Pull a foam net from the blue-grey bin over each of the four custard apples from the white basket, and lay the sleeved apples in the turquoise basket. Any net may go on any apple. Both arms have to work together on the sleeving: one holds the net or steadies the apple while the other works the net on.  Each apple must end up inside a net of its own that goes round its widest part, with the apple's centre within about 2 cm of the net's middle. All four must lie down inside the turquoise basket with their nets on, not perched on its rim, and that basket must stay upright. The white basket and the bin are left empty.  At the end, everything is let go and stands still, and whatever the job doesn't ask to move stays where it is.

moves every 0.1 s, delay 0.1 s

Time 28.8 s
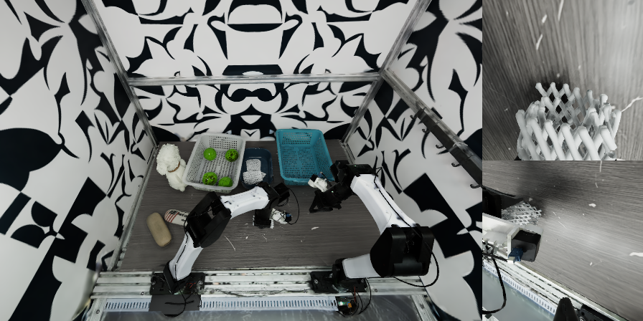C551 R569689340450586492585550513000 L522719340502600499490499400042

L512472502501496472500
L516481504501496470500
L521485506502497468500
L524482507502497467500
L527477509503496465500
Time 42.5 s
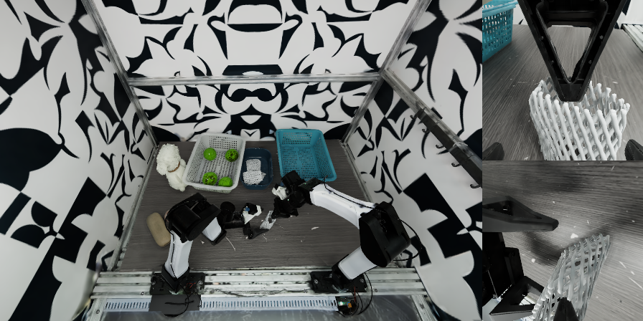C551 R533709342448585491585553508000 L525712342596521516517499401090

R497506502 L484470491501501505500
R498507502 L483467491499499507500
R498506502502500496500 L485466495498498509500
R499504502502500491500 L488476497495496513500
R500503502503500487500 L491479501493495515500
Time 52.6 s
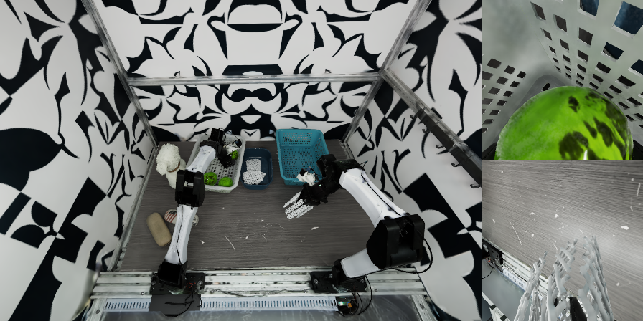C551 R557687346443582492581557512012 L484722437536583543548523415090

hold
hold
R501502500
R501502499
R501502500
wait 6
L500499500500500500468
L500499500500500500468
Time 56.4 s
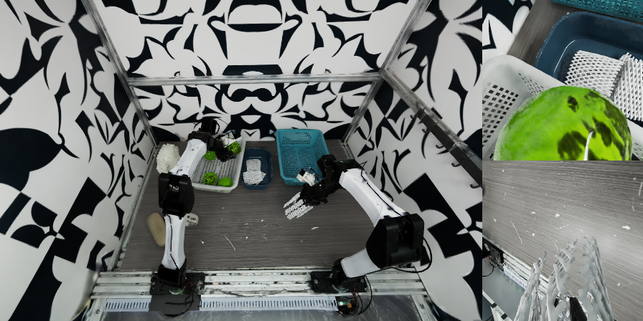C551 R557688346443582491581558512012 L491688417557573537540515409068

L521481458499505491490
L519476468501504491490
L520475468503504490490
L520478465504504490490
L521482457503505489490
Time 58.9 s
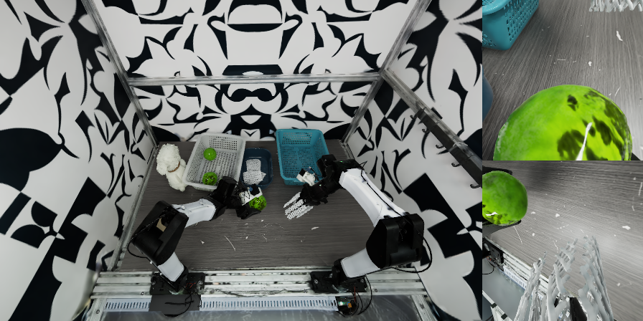C551 R557688346443582491581558512012 L520707354583552520523500403068

L514508477504504490490
L516510480503503490490
L519510483504503489490
L518513482504503489490
R493506499 L519516487504502490490
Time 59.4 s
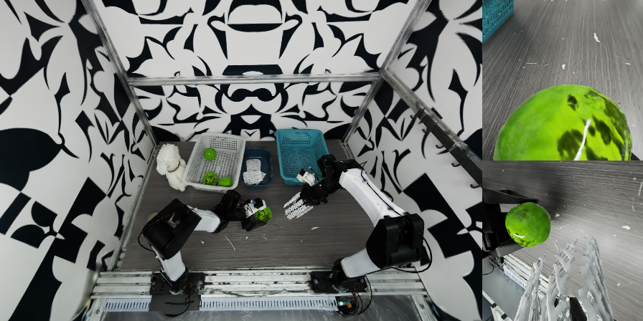C551 R557688346443582491581558512012 L528719343588545513516496401068

R487511498 L519511497505501489490
R487511499 L516502502505500490490
R483510501 L512497504505500491490
R483508504 L510493505505500492490
R483509503 L508496505505500494490
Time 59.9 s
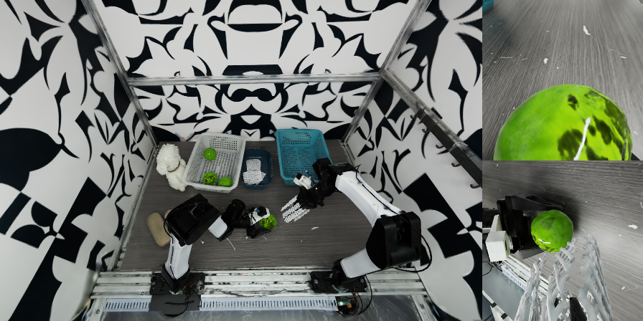C551 R553693344443582489581558511012 L532724342591540512514497401068

R488504504503502501500 L505496503504500495490
R489503505503502501500 L502496501503500497490
R490502505503501501500 L500496500502499498490
R488502503 L500496499
R489503502 L500496499
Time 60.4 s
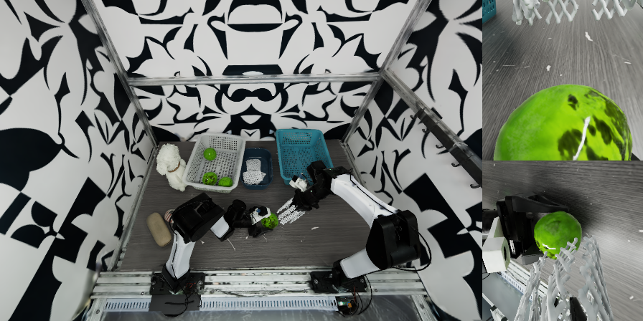C551 R550696344443582489581558510012 L534724343592538513514498401068

R489504502 L499496500
R489504502 L499497500
R491502503 L498498500
R493500504 L498499499
R495498504 L498500499
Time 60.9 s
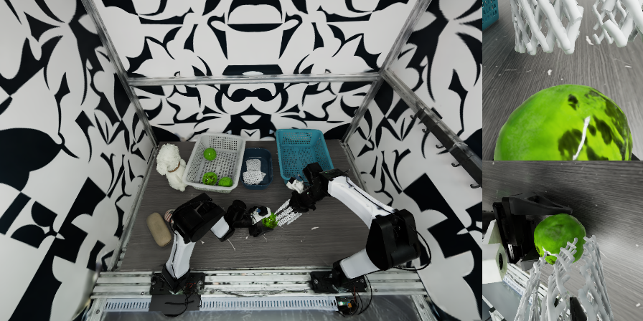C551 R548698344443582489581558511012 L534723343592536514515500401067

R495498503
R496498502
R496498502
R496498502
R498498502
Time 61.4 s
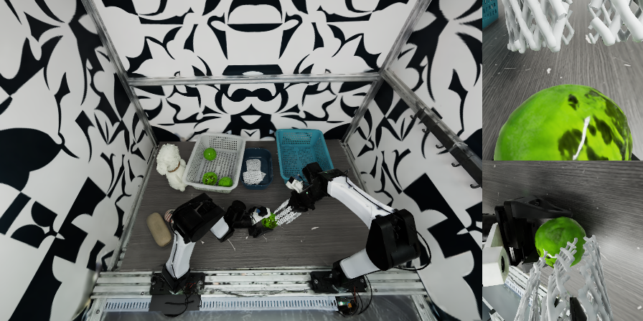C551 R547698344443582490581558511012 L534724343592536514515499401067

R499498501
hold
hold
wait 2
R498501501503496501520
R496504501506493501520
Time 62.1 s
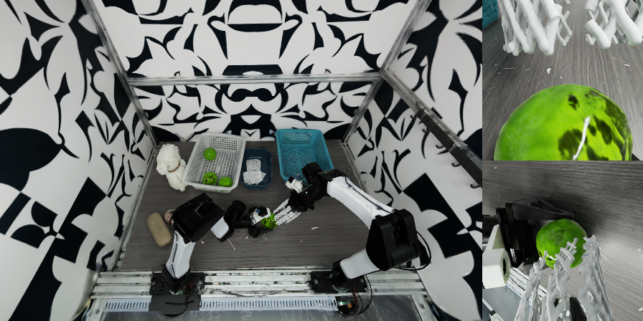C551 R547698345443582491581558511020 L534724343592536514515499401067

R495505501507491501512
R495507500508488501500
R496508501509487501500
R496509501508488501500
R497508500506491500500
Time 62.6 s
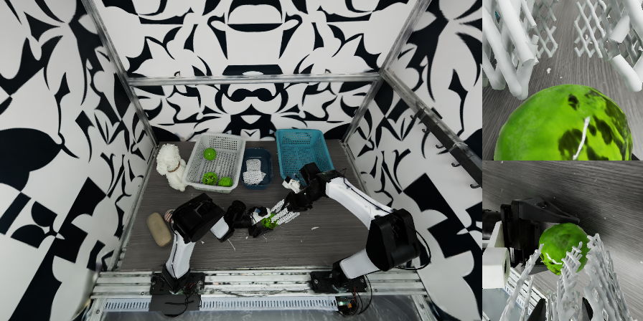C551 R545699345443581492578557526031 L534724343592536514515499401067

R499507500503494500500
R500506500501496500500
R500506500
R500506500
R500506499
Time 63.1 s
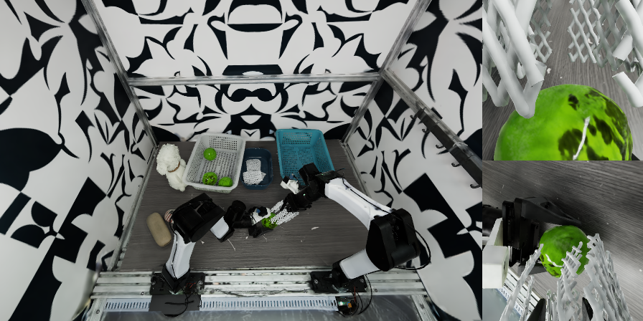C551 R544699345443582492577557530031 L534723343592536514515500401067

R501505499
R501503499
hold
hold
hold
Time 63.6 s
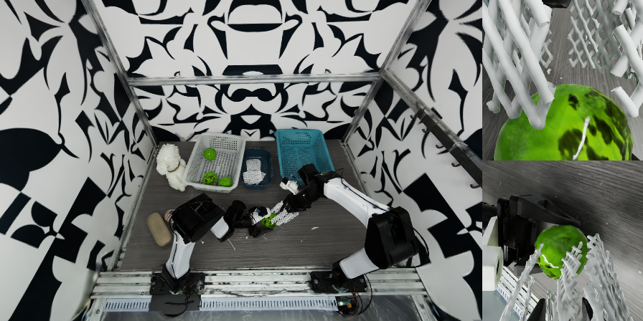C551 R544700345443582491576557532031 L534723343592536514515500401067

hold
R498502502502497501500
R496504504504494501500
R494505505503496501500
R493505505501499500500
R493504503496507500500
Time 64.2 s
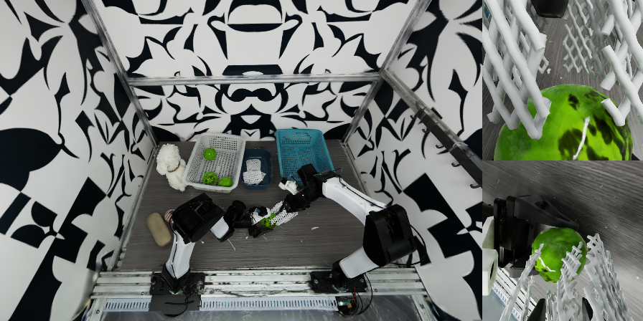C551 R544702346443582490575556535031 L534723343592536514515499401067

R494504501492513499500
R495505501488518499500
R495505500486521498500
R495506500485522498500
R494507499484523498500
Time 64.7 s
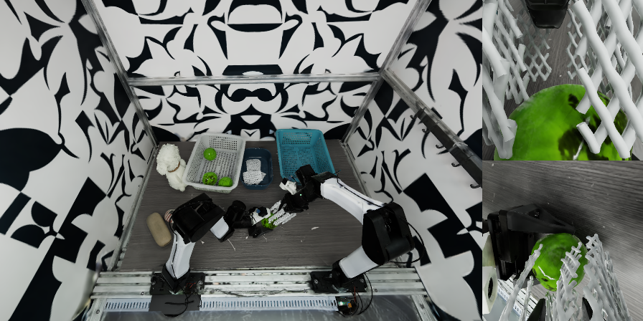C551 R543704346443582491581558511031 L533724342592537513515499401067

R495507499484523498500 L501497501
R494508498483523498500 L501497501
R495506499488517498500 L501497501
R496504499492511499500 L501497501
R497502498495506499500 L501497501
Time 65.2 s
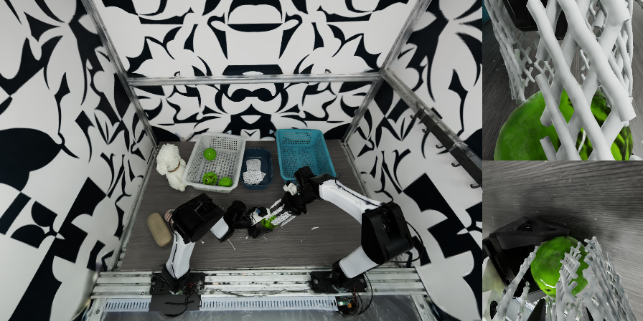C551 R542706346442581492582556487031 L533724342592537513515498401067

R497502498497503499500 L501497501
R497501499498502499500 L501498501
R497501499 L501498501
R498501499
hold
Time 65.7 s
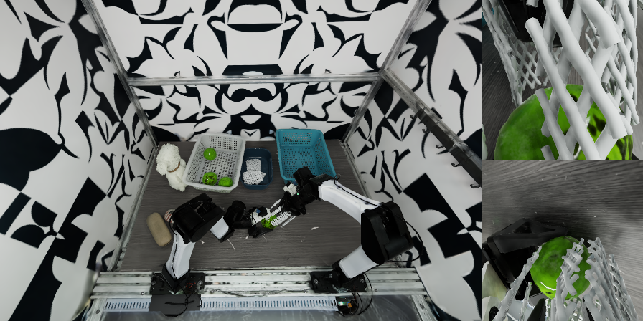C551 R541706346443581491582555483031 L534723343592536514515500401067

hold
hold
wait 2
R499502500498503500500
R498504499496506499500
R496506498494509499500
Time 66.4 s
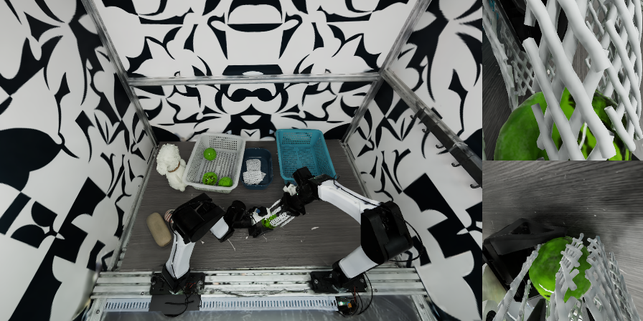C551 R541707346443582491581554480031 L534723343592536514515500401067

R495508496493510499500
R495508496492511499500
R495507497493511500500
R496504498495508500500
R498503498496505500500
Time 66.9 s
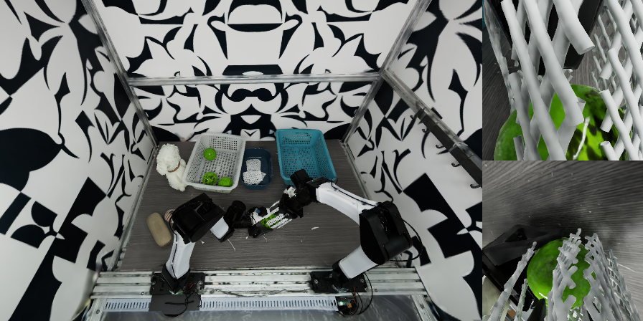C551 R539709345443582491579551467031 L533724342592537513515499401067

R499501499498502500500
hold
hold
hold
hold
R499499499500500500489
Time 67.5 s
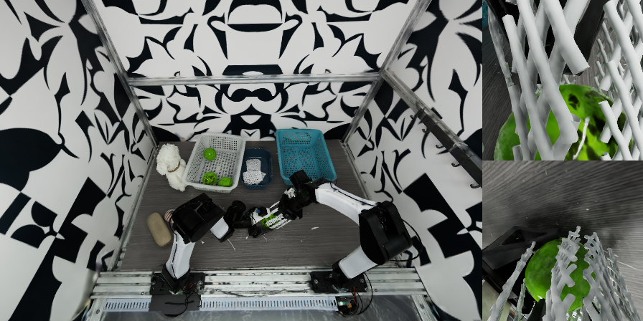C551 R539710344443582491579551465029 L534724343592536514515499401067

R498499498500500500489
R501494498500500500494
R505490499
R512481500
R517472502
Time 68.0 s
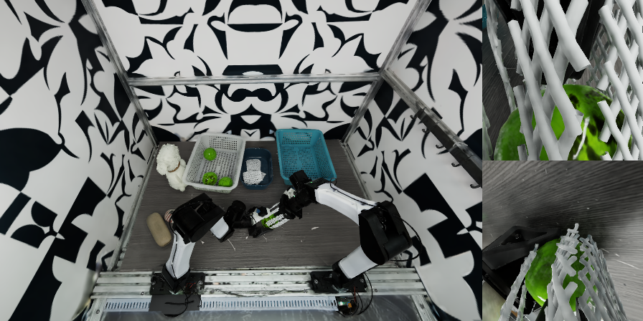C551 R539710344444582490579550464021 L534723343592536514515500401067

R520464504505496502500
R520460504508492503500 L499502499
R516465500511485503500 L499502499
R512472498513481504500 L499502499
R509477496515478504500 L499502498
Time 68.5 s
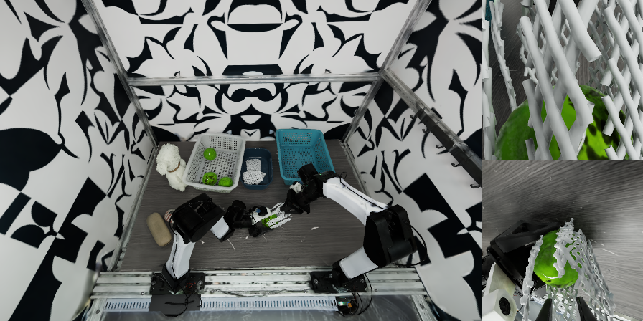C551 R546701346445583491581552474021 L534723343592536514515500401067

R508478497516477504500 L499502499
R507475499518476505500 L499502499
R506474501519476506500 L499502499
R505478501515482505500 L499502498
R502481500510488504500 L499502499
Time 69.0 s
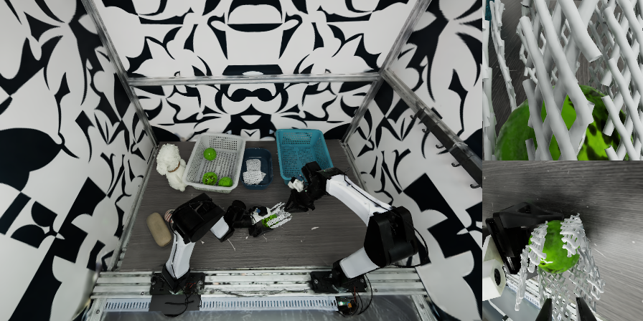C551 R548698345445583489583555503021 L534723343592536514515500401067

R500483500507493504500 L499502499
R500484501505496504500 L499502499
R500485501505498504500 L499502499
R500485501504499504500 L499502499
R499486501504499503500 L499502499
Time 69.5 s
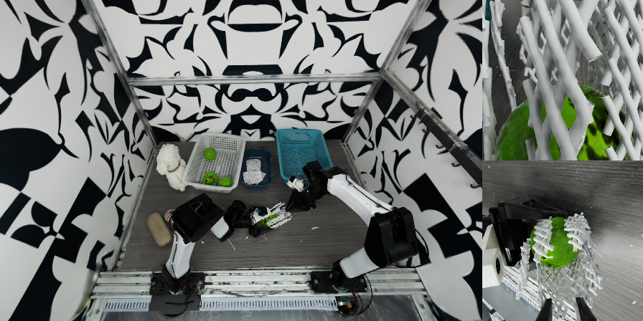C551 R549696345444582490582557511021 L534723343592536514515500401067

R499490501502499502500 L499502499
R499496500 L499502499
L499502499
L499502499
R500502500
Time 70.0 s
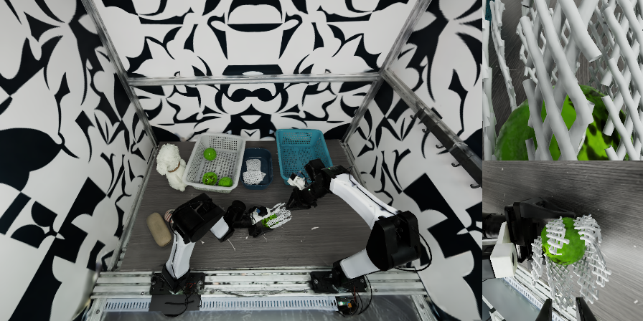C551 R548693345443582491581558512021 L534723343592536514515500401067

R501502500
R501502500
R500502500
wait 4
R488497501499500504523
R479494502498500507523
R478493502498501508513
R477499502499500506500
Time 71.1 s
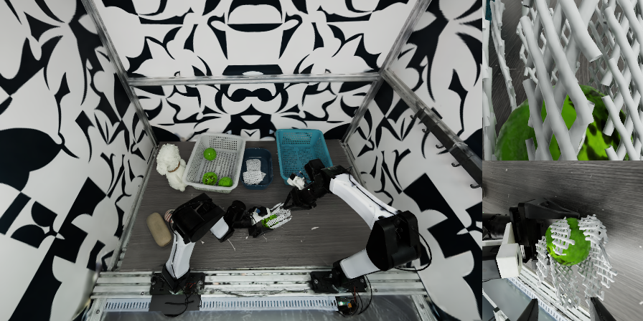C551 R545692345439579490578561511043 L534723343592536514515500401067

R480504503500501504500
R483508502500501503500
R486512501
R489514500
R490513500
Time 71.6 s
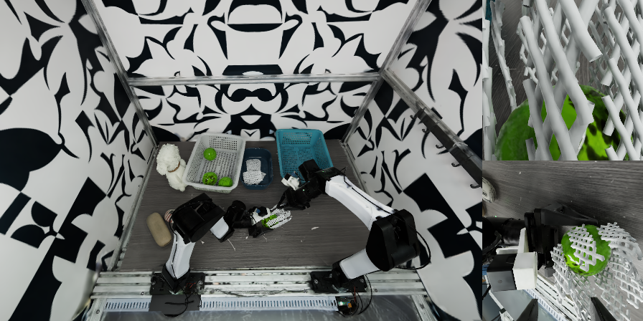C551 R540694346437577491576563511043 L534723343592536514515500401067

R490512499
R490512499
R490512499
R493511499
R495509499
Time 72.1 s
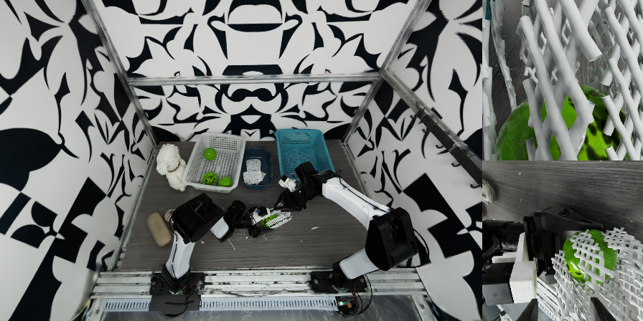C551 R538696345437577491576564511043 L534723343592536514515500401067

R497507499
R497507499
R497507498
R497507498
R498506498
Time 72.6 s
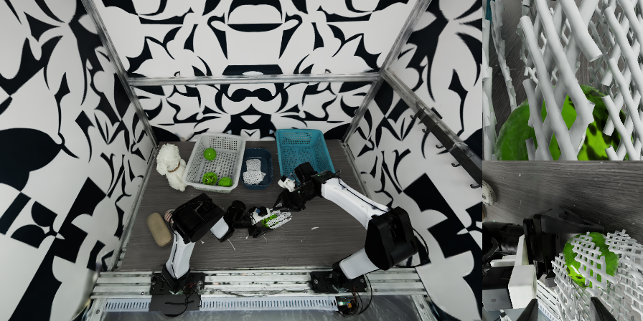C551 R537697345437577491576564510043 L534723343592536514515500401067

R499503499
hold
hold
R500501500500500500495
R500501500499500500495
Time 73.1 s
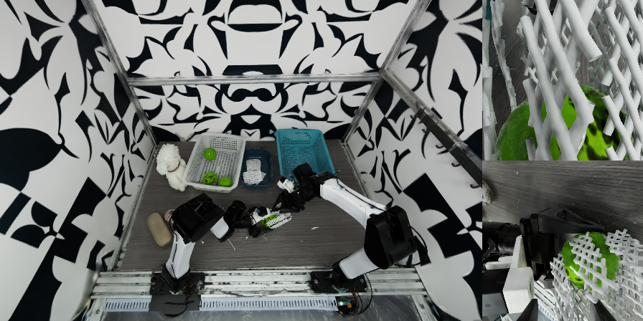C551 R537698345437577491576564510042 L534723343592536514515500401067

R501500500499500500490
R500500500500500500490
R500499500500500500490
R500499500500500500490
R500499500500500500490
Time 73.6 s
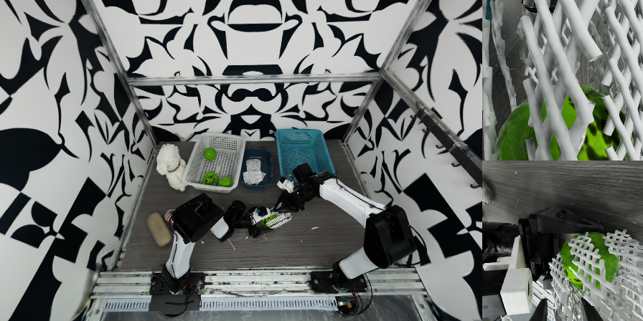C551 R537698345437577490576564510025 L534723343592536514515500401067

R500499500500500500490
R500499500500500500490
R500499500500500500491
R500499500500500500493
R500499500500500500494
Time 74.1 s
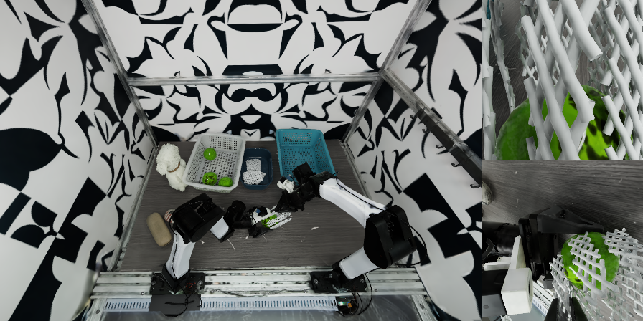C551 R537698345436576490576564509007 L534723343592536514515500401067

R501499500500500500495
R501500501501500499495
R502500501
R502501501
R502501501
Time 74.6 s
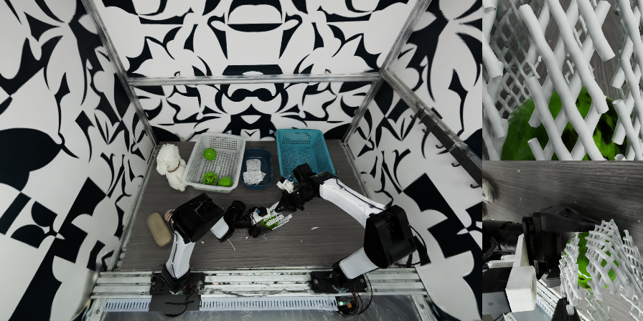C551 R536698345436576489575565509003 L534724343592536514515499401067

R502501501501500499505
R502500501
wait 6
L500499500500500499525
L500499500500500499525
L500499500500500499517
R498498501
R498498500
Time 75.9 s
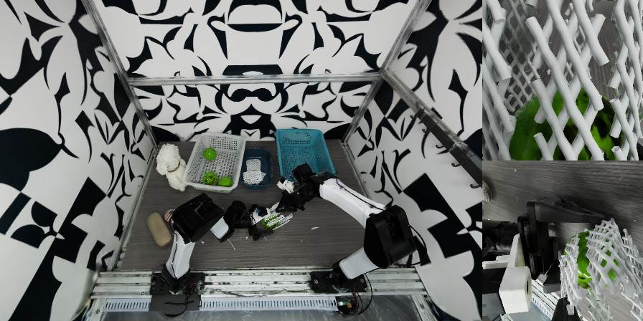C551 R537699345437577490576564510003 L534723343592535514515500401091

R499498501
R499499501 L492498498
L485495497
R495501500501500493500 L474489495
R491504500502500485500 L466479498502501500500
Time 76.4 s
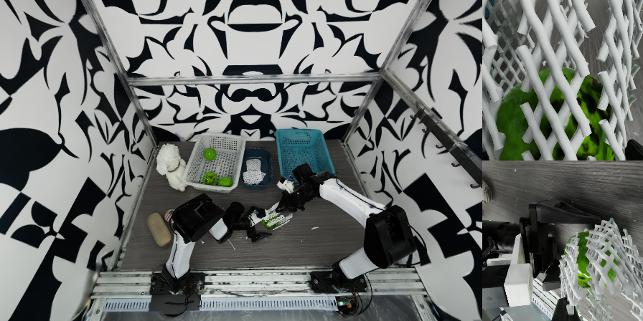C551 R537698345439579490578562511002 L528724341592538513516496401091

R488504500503501481500 L462472499503500501500
R489506499501502480500 L461474496502501504500
R494509499499504483500 L465482493500501506500
R496509499498505483500 L463488491497501511500
R496510498498505483500 L460492490495500515500
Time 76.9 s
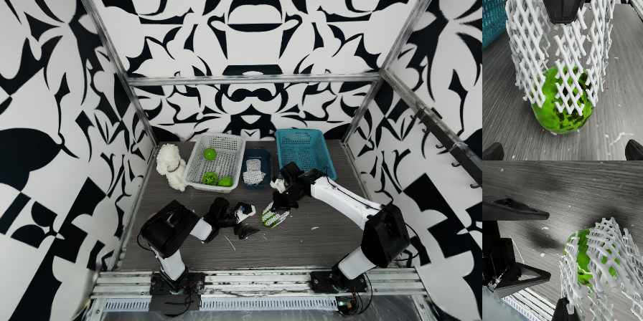C551 R532697345455589494587546517002 L515714342591539518519500402091

R495510498498504483500 L458493489494499516500
R496512497499504483500 L456494487492499518500
R496513497499504482500 L455495487491499519500
R497514497499504482500 L456492488491499519500
R498516497499504481500 L455490487491498520500
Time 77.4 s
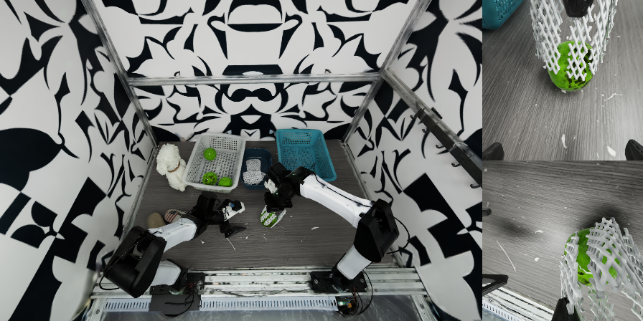C551 R527697344472596497594528518002 L498707341581556521525500403091

R500518497499504480500 L453490485491498521500
R500518497499504480500 L452490484491498521500
R499518497499505481500 L451489484492497521500
R498517497499505482500 L451488482492498521500
R497516497500504484500 L452487482492498520500
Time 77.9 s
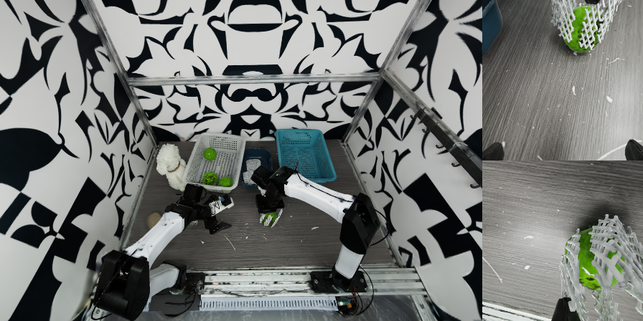C551 R523700344488599500598511517002 L483702341567571521530500405091

R499516497499504488500 L456486482493498518500
R502516497499503491500 L461488482493499516500
R504515498498503494500 L468489482494500514500
R503514498498503495500 L473490484495501512500
R503515497498503496500 L478490485496501510500
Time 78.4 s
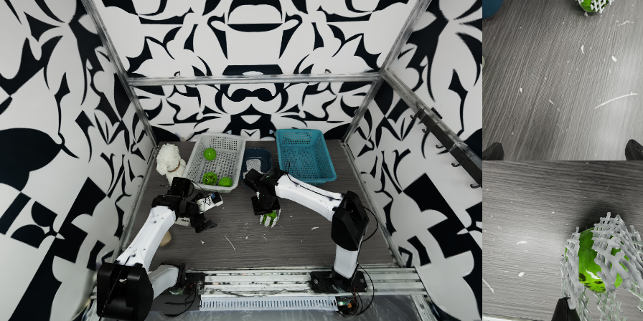C551 R523702344496600501599504516002 L470698339553582519535500406091

R503515497498502496500 L481491487496501509500
R502516497498502496500 L484491489497500507500
R503516496498502496500 L488492491498500506500
R503519496497502496500 L491493491498501504500
R503522496497502496500 L494493492499501503500
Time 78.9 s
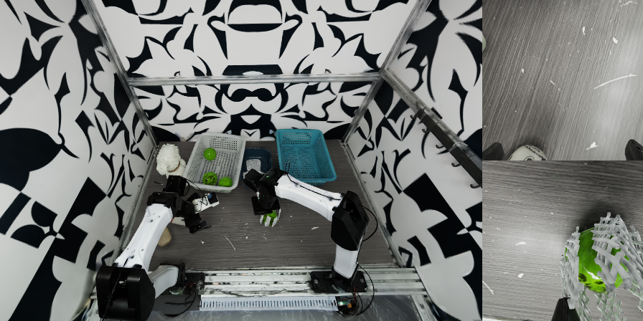C551 R523703344496600501599503516002 L465697338548586517535499406091

R503523496497502496500 L495493494
R502524496497502496500 L495493494
R502521496497502496500 L496493495
R502519496497502497500 L497493495
R502517496497502497500 L498495496
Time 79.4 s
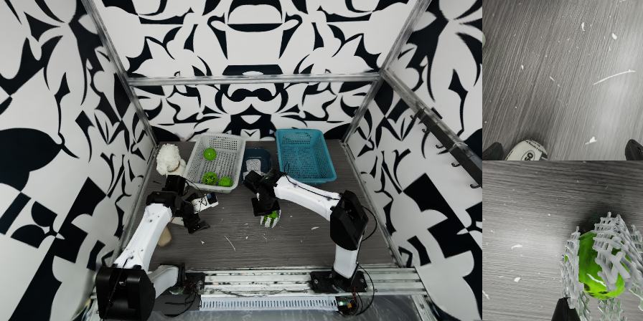C551 R523705344497600501599503515002 L464696337546587517534500406091

R502516495497502497500 L499498497
R502515496497502497500
R502515495497502497500
R502513496498501497500
R501509496
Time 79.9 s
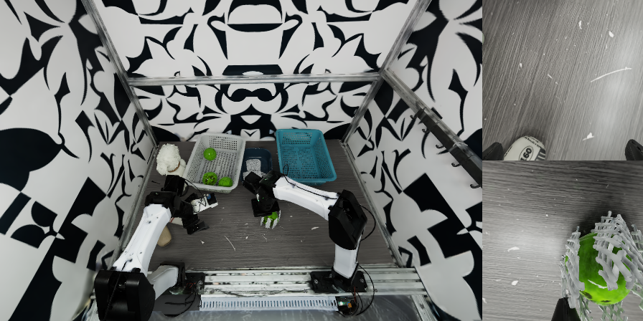C551 R523708344499600500599501514002 L464695336546587517534500406091

R500503498
hold
hold
hold
R502484502
R504468504
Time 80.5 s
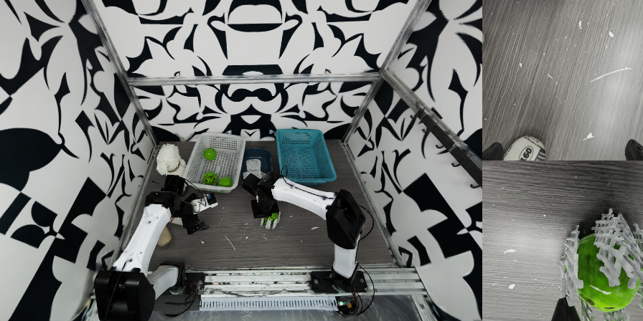C551 R524708343500600500599500514002 L464695336546587517534500406091

R510451514503500501500
R516440524506500502500
R526438532509499502500
R534435538512499502500
R537433541514498502500
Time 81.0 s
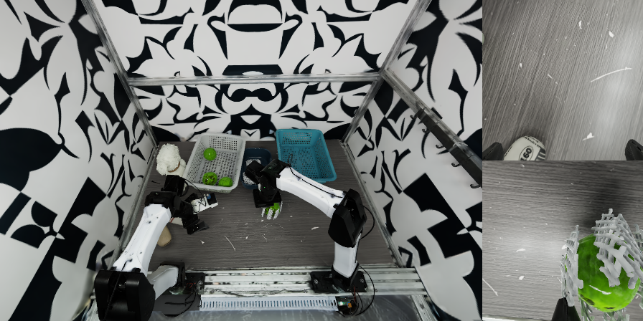C551 R528691354497600507599502512002 L464695336546587517534500406091

R538430541516497502500
R536440539515496501500
R534452535513496499500
R533462533510496498500
R524473523507496498500
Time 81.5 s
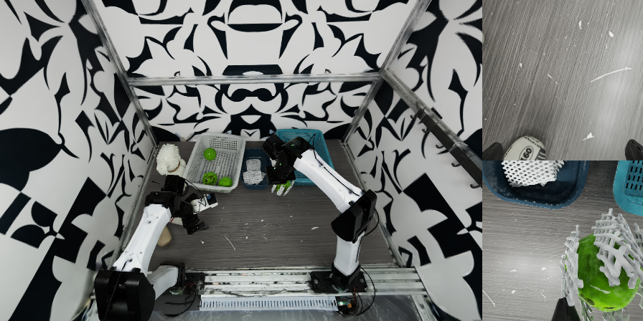C551 R538675368494598520599503512002 L464695336546587517534500406091

R523484527507497498500
R525491530506497497500
R527491539508497498500
R523489534508498499500
R522488535509497499500
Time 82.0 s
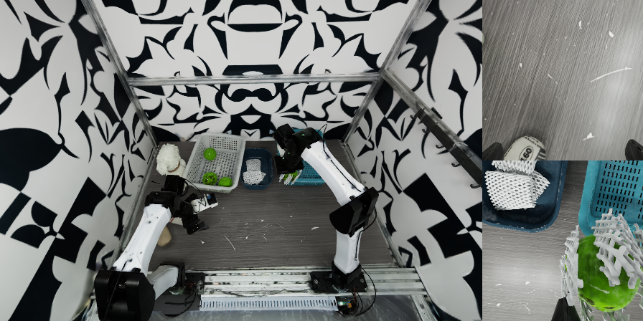C551 R547674380497597524599500513002 L464695336546587517534500406091

R521486537510497500500
R524486544511497500500
R521488536510498500500
R521489537510497500500
R520489538510497500500
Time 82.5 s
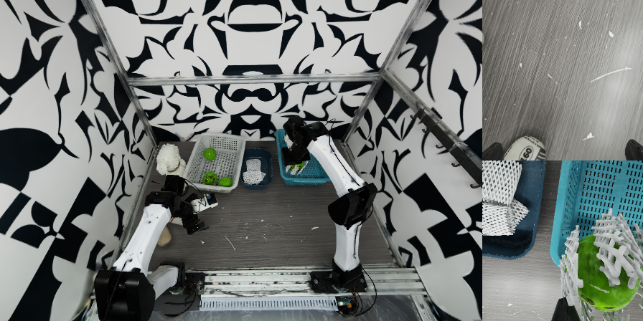C551 R555674391498595530599498514002 L464695336546587517534500406091

R523488545512497501500
R520488537510498501500
R521492536510497501500
R518494537511497501500
R521498543512497501500
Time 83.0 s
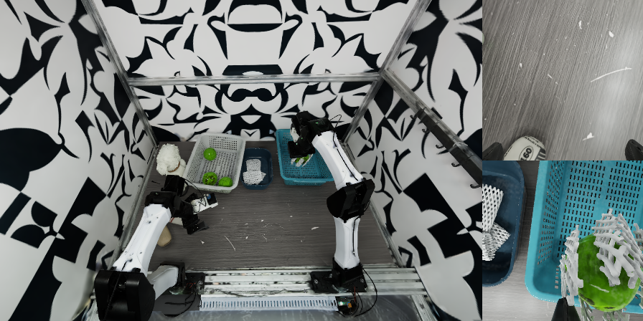C551 R562675402498594535599497514002 L464695336546587517534500406091

R517496536510497501500
R518499538510497501500
R518500539512497502500
R520502543513497502500
R517499536511498502500
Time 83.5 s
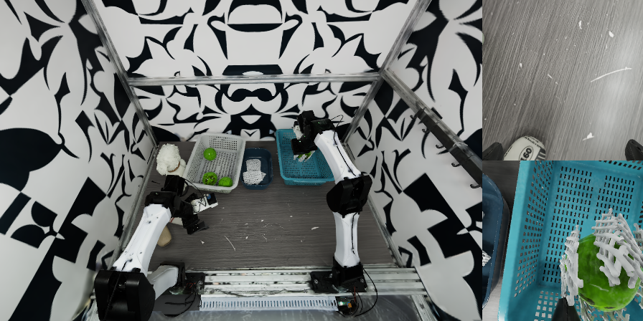C551 R570681415499591541599495514002 L464695336546587517534500406091

R518504537510497501500
R517507538510497501500
R520506543513497501500
R518499537512498501500
R518500537512497501500
